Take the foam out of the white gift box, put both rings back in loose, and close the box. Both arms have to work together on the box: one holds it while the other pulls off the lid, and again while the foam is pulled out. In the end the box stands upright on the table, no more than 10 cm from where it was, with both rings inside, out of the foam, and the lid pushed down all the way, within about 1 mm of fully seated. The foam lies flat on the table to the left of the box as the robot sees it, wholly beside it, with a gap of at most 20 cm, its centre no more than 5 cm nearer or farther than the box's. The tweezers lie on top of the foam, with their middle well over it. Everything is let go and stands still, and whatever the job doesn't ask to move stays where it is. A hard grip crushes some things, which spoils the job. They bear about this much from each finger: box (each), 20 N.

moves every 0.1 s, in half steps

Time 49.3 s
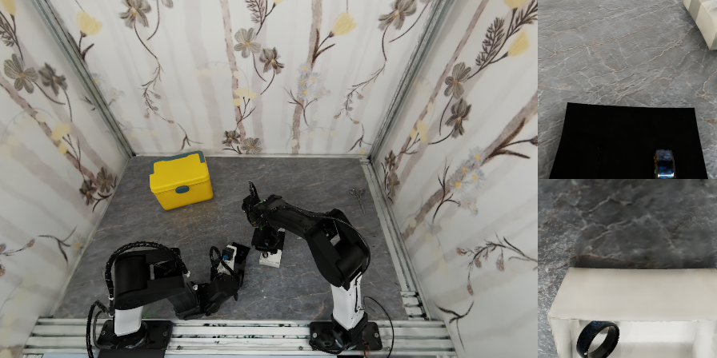C552 R503715335501600492599498483019 L475723333526542587596501471062

R452430500495506504500 L493508498
R429450498487512506500 L493508498
R417480487478516504500 L493508498
R437500477473516502500 L493508498
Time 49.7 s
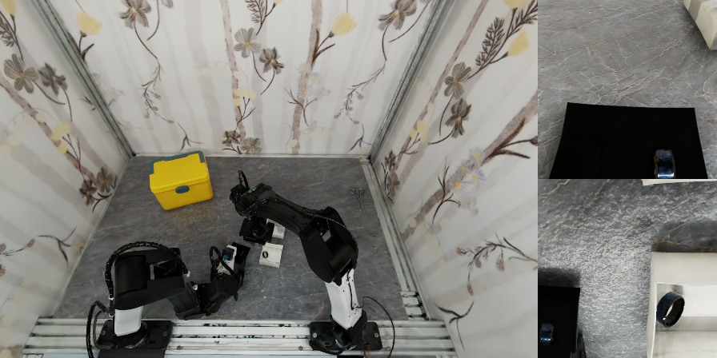C552 R494708339497600492598501481019 L475723333526542587596501471062

R445502476473516502505 L493508498
R450494479478516504505 L493508498
R447490484481516506500 L493508498
R453490481483514505500 L493508498
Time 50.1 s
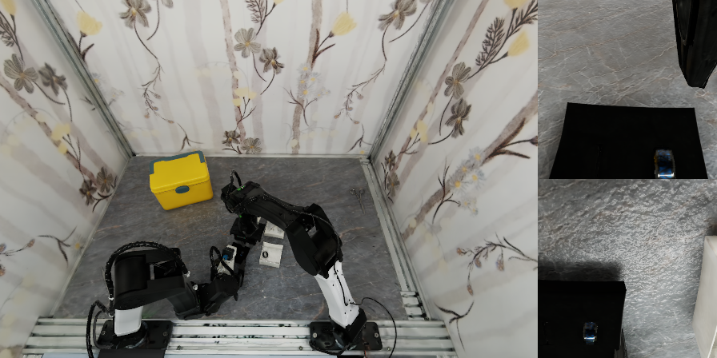C552 R485710338496598483596500474023 L475723333526542587596501471062

R463490482484512503500 L493508498
R472496481486508502500 L493508498
R478500483490506501500 L493508498
R481502485492504500500 L493508498
